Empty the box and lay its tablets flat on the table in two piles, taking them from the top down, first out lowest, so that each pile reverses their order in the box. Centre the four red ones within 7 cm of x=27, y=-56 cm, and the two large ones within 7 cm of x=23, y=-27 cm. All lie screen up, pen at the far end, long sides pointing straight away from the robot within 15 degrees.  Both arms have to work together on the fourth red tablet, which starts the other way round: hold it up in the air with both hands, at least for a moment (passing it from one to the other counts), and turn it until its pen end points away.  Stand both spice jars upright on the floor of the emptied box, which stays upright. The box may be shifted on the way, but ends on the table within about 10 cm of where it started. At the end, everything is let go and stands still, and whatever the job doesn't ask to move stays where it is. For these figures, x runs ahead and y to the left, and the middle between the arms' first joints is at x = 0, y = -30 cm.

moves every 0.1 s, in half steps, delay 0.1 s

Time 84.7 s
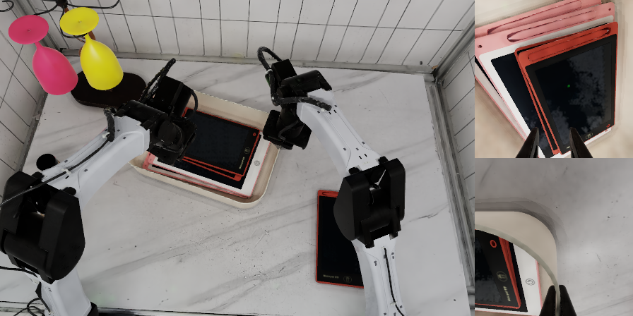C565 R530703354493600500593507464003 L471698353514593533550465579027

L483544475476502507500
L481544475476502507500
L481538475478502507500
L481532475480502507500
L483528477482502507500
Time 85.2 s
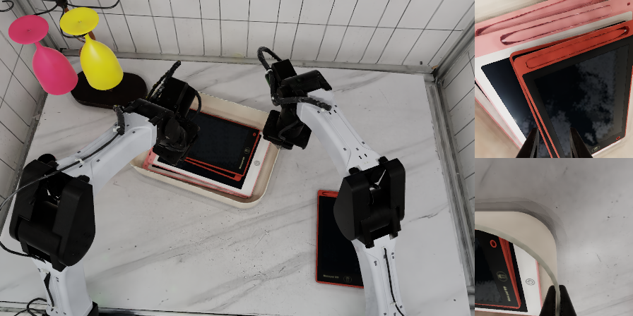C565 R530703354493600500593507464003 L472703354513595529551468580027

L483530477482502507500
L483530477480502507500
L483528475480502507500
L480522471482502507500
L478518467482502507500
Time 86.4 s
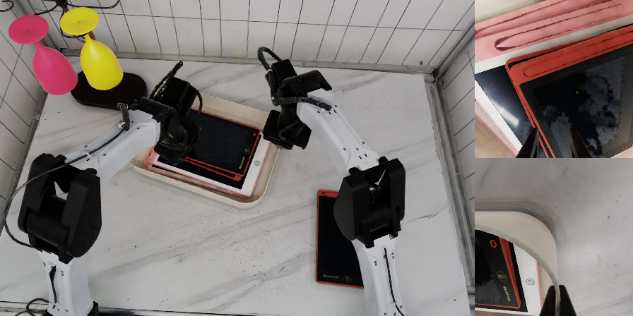C565 R530703354493600500593507463003 L471706354512596525552472581027

L493510482492500502500
L495508488
L498506492
hold
hold
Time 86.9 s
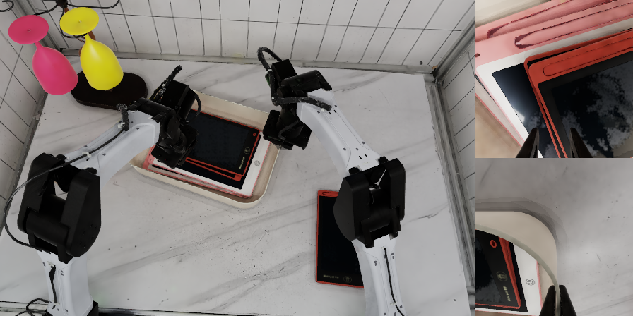C565 R530703354493600500593507463003 L470708351510597521552477582027

L502498504
L502496504
L502496504
L502496504
L502496504
L502496504
L502498504
L502498504
L502498504
L502498504
L500498504
L498508500500500500491
L496516496500498500491
L496528494500498500495
L496540492
L498536498
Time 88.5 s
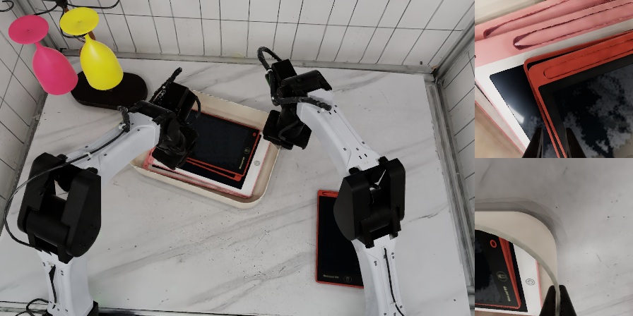C565 R530703354493600500593507463003 L469710351510597521552476582019

L500530504
L503524514
L505524520500498500500
L506522528500498500500
L506522530502498500500
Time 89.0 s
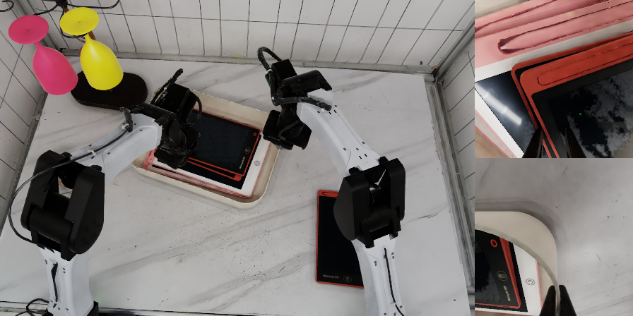C565 R530703354493600500593507463003 L471711355512596525552473581019

R500500498498496500499 L506522530
R498500494498494502499 L504524526
R496500494496492502499 L504522526502500502500
R496500492496492502499 L499522522
R491500490496490502499 L499522524
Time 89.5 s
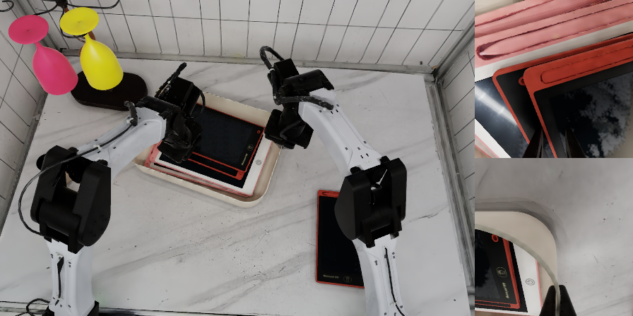C565 R531703354493600500592507463003 L473711357513596524552473581019

R489500487496488502499 L500522528
R489500485494488502499 L502522534506498502500
R487500483494486502499 L502522538508498500500
R487500483494486502499 L502522534508498500500
R485500483494486502499 L500522532508498500500
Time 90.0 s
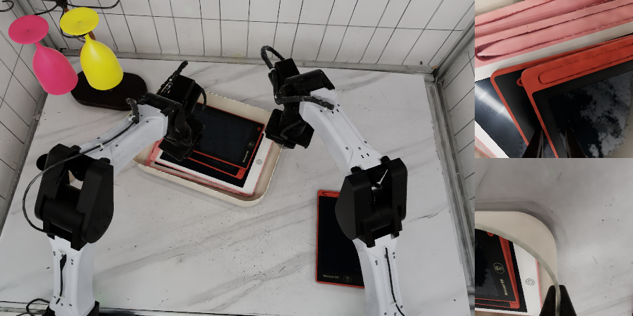C565 R531703355493600500592506462003 L473711359512597523552474582019

R485500483494486502499 L500522530510498501500
R485500481494486502499 L500522530510498501500
R485500483494486502499 L500522530510498501500
R485500483494486502499 L500522530510498501500
R485500483494486502499 L500522530510498501500
R487500483494488502499 L500522530510498501500
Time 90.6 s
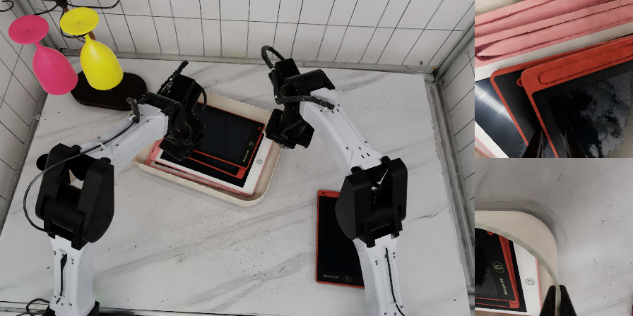C565 R531703355493600500593507463003 L473711359512597523552474582019

R487500483494488502499 L500522530510498501500
R487500483494488502499 L506514542510498499540
R487500483494488502499 L511510551512500499540
R489502483492490502499 L511510549510500501522
R493502484492494502499 L506512542508500504500
